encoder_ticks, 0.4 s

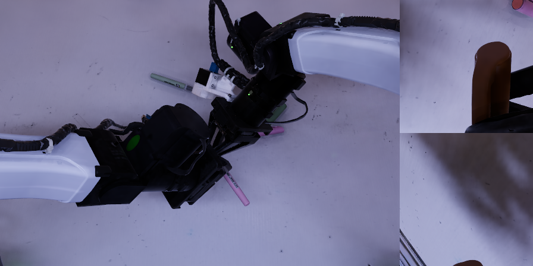R joints 33 111 77 -53 -41 3, 239 -14 87, -33 57 -75, 39 -64 -66, 17. L joints -59 87 42 -3 -1 -91, 201 -20 80, 36 -56 -75, 39 -64 66, 32. Camera -109 1 695, 53 1 -85, 2 -100 0
2426,3309,2924,1440,1586,2085,17,1377,3035,2522,2010,2036,1018,32

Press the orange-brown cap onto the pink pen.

2424,3320,2929,1445,1579,2098,1,1372,3035,2524,2014,2046,1026,32
